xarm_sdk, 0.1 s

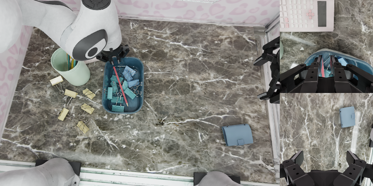R 335 -305 313, 1 1 -100, -100 -2 -1, 85. L 474 126 76, 0 0 -100, 34 -94 0, 17. Camera 147 -3 754, 28 2 -96, 8 -100 0
right.set_servo_cartesian([334.9, -305.3, 312.5, -179.5, 0.6, -89.1])
right.set_gripper_position(849)
left.set_servo_cartesian([474.5, 125.8, 75.8, 179.8, -0.2, 19.9])
left.set_gripper_position(174)

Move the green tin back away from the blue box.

left.set_servo_cartesian([472.1, 125.5, 78.6, 180.0, -0.2, 19.3])
